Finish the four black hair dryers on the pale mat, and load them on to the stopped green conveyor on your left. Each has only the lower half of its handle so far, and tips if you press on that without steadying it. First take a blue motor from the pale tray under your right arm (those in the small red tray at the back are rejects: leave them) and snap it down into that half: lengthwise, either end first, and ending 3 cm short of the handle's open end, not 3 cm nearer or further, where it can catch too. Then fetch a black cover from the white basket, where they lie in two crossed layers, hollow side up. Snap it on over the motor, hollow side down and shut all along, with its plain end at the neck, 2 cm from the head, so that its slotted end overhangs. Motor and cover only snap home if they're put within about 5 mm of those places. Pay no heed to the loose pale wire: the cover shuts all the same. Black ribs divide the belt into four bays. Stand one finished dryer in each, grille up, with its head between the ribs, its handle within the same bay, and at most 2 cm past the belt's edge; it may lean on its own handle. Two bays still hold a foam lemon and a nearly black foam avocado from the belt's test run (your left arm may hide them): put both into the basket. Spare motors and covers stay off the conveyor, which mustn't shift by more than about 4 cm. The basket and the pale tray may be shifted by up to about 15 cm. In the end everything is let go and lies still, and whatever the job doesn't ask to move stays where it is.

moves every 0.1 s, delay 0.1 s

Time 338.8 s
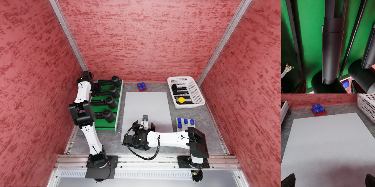C551 R511679333516543589599497484090 L418686396514590541492459591057

L504485456503510497500
L505486455502510497500
L505491462504508498500
L505496470505507499500
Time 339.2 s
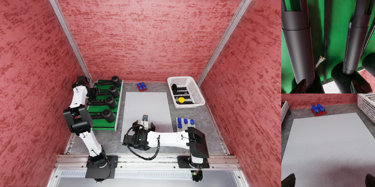C551 R511679333516543589599497484090 L417686382519590538498462592057

L505504478504505499500
L505508484503503499500
L503502492504502499500
L502494498505502500500
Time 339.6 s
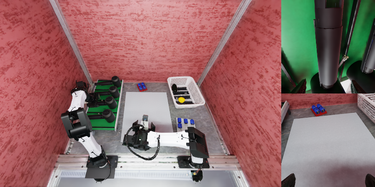C551 R511679333516543589599497484090 L419692375522591534500465594057

L501486502507501500500
L501485502507501500500
L502485501506501500500
L502486500505501500500
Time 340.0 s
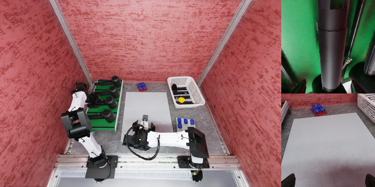C551 R511679333516543589599497484090 L418692375521591536500463593057

L502488500504501500500
L501494500
hold
L500502499
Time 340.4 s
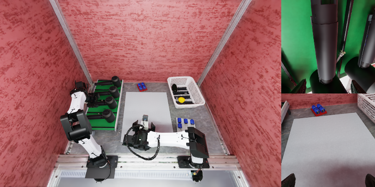C551 R511679333516543589599497484090 L419688375522589540501459591057

L501502499
hold
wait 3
L501506504
L502512507500499500500
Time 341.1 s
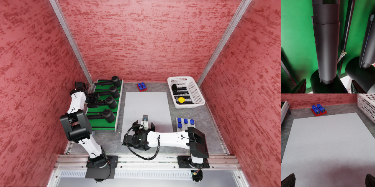C551 R511679333516543589599497484090 L419689375522589540501459591057

L503518509
L504523510
L505527511
L505530511
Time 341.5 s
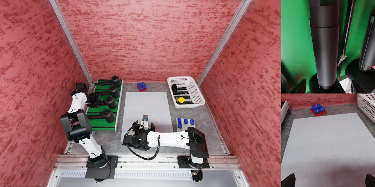C551 R511679333516543589599497484090 L419692377522589541501458591057

L505529509497499500500
L504526507497499500500
L503518506
L501513504
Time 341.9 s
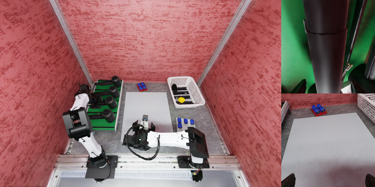C551 R511679333516543589599497484090 L421698378522589541501458591057

L500511503
L500511502497499501500
L500511501497499501500
L501511501497499500500
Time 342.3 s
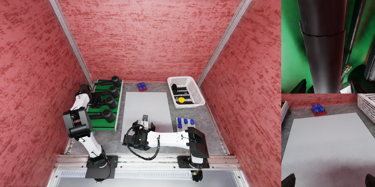C551 R511679333516543589599497484090 L421698379522588541501458591057

L501509500497499500460
L500505500498499500460
L500502499499500500462
L500501499499500500466
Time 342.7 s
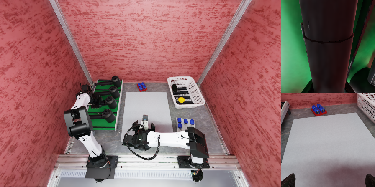C551 R511679333516543589599497484090 L421700379522589540500459591035

L500494500500500500466
L499487502501499501466
L502486501
L504485501
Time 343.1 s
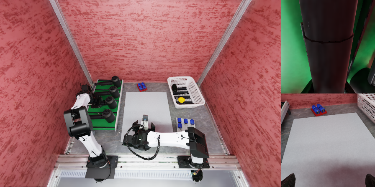C551 R511679333516543589599497484090 L421700379521590539500460592035

L505489501
L506492502503501500490
L506497501503502499490
L505501500502502499490
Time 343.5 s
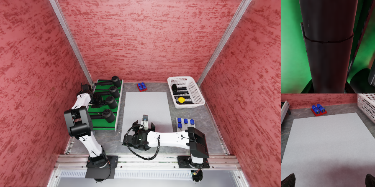C551 R511679333516543589599497484090 L422700380521590539499460592035

L504501499
L504501498
L503500497
L503500497
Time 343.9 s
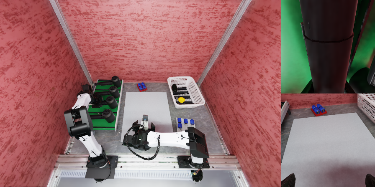C551 R511679333516543589599497484090 L422700380521589540499459591035

L503500497
L503500497
L503500497
L503501497
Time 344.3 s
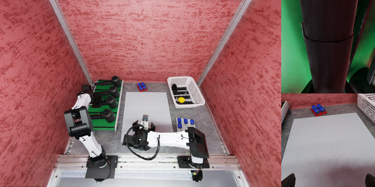C551 R511679333516543589599497484090 L422700380521589541499458591035

L503501497
L502501497
L502501497
L502501497
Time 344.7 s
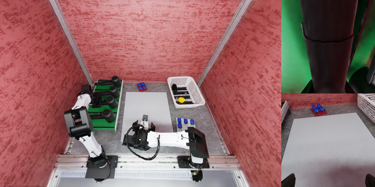C551 R511679333516543589599497484090 L422700380521589541500458591035

L502501498
L501500498
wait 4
L500497499499500500526
L500494499499500500526
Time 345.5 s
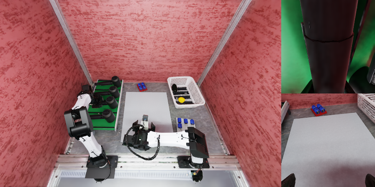C551 R511679333516543589599497484090 L422700380521589541501458591036

L500495498499500500523
L497494502501499500500
L493484504503498500500
L491474504504498501500
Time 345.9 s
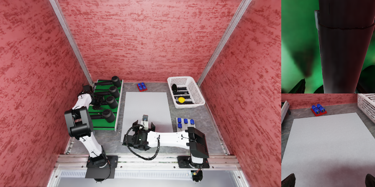C551 R511679333516543589599497484090 L424701377523590536502462593060

L490466502504498501500
L489457501505499501500
L488448501507499501500
L486444500508498501500
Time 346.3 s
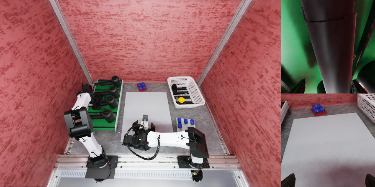C551 R511679333516543589599497484090 L425696374524591533504466594060

L485449492508498500500
L487456485507498500500
L489469471506498500500
L491479461505497500500
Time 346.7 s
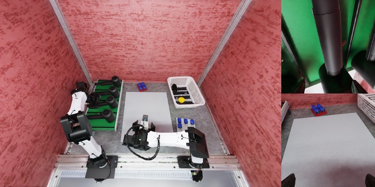C551 R511679333516543589599497484090 L422685369523591535503463593060

L492488454505497500500
L490489455506497500500
L489493466508497501500
L487498475509498502500
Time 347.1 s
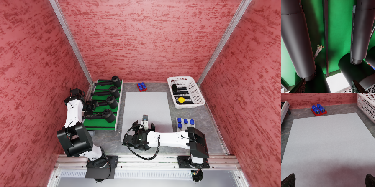C551 R511679333516543589599497484090 L421685351523591535501464593060

L491505484507498502500
L492510491506498501500
L492503502506498501500
L490495509508498502500
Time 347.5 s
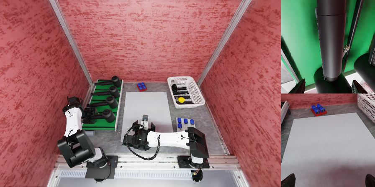C551 R511679333516543589599497484090 L422691341524591533500466594060

L489488514509498503500
L489488514509498502500
L490488512508497502500
L490488512507497502500
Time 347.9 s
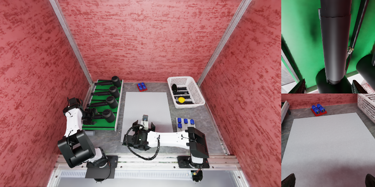C551 R511679333516543589599497484090 L421691342524591534501465594060

L492489510506497502500
L494491508505498501500
L495492507504498501500
L497494505
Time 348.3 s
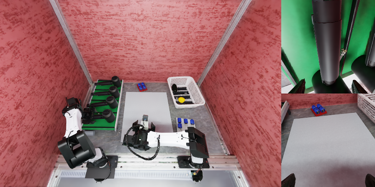C551 R511679333516543589599497484090 L419689344522589539500460592060

L498496503
L500498501
hold
hold
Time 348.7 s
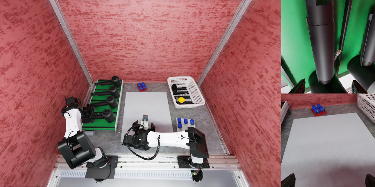C551 R511679333516543589599497484090 L419688345521589541499459591060

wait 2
L501506502
L502511505
L502518507
L504526506498500500500
L505532504497500500500
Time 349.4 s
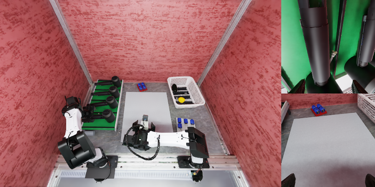C551 R511679333516543589599497484090 L419689347520588543499456590060

L505534503496499500500
L504531502496499500500
L504528501496500500500
L502522499496500500500
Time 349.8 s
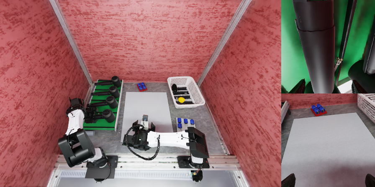C551 R511679333516543589599497484090 L421696349521588542498457590060

L501517498497500500500
L501514497497500500500
L501514496496500500500
L502514494496500500500
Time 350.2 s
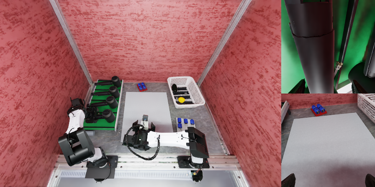C551 R511679333516543589599497484090 L421696349521588543498456590060

L502514494496500500500
L502512495496500500460
L501507497497500500460
L500503499499500500460
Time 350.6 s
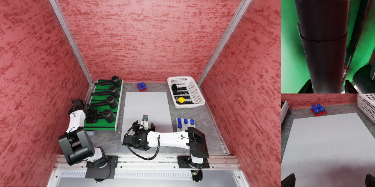C551 R511679333516543589599497484090 L421699348521589540498459591035

L501502499499501500465
L500495500500500500466
L500488502501500500466
L502488500
L504488499
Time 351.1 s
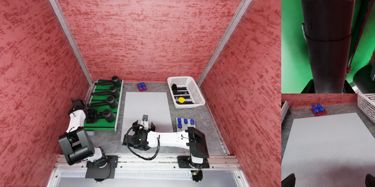C551 R511679333516543589599497484090 L421699348521589540498459591035

L504491500502500501490
L504495500503501501490
L504498499502501500490
L504502498
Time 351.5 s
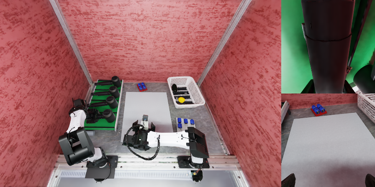C551 R511679333516543589599497484090 L422699348520589540499459591035

L503502498
L503502498
L503502497
L503502497499500499490
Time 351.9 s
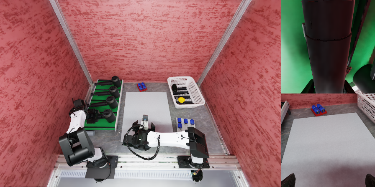C551 R511679333516543589599497484090 L422699348520589541499458591035

L502498500499500499528
L501495503500500500527
L501496502499500499524
L501496500
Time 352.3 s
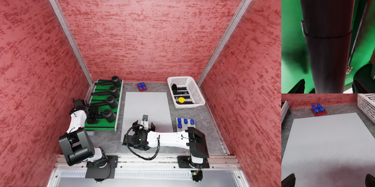C551 R511679333516543589599497484090 L422700349521589541499459591061

L499487496499500499500
L499478494
L498469493
L497462494502501500500
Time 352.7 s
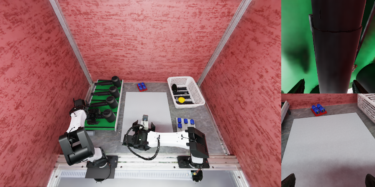C551 R511679333516543589599497484090 L423698347522590537499462592061

L496454492
L497451490
L497447489
L498445488
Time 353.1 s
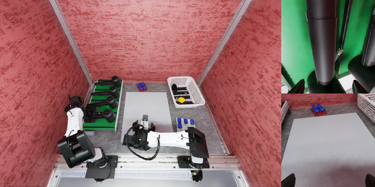C551 R511679333516543589599497484090 L421686346521590539499460592061

L497451489
L497459490501500499500
L500475491
L502486493
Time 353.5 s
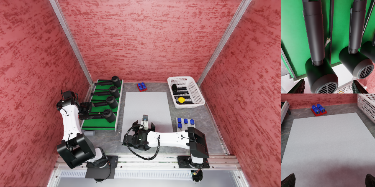C551 R511679333516543589599497484090 L419674345520589541499459591061

L502491495
L501492497
L500491499
L499491500
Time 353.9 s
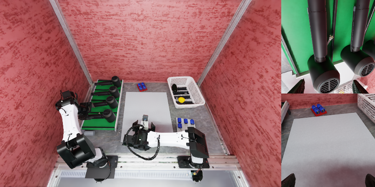C551 R511679333516543589599497484090 L420674344521590539499461592061

L499491500
L500494500
L501497500
hold
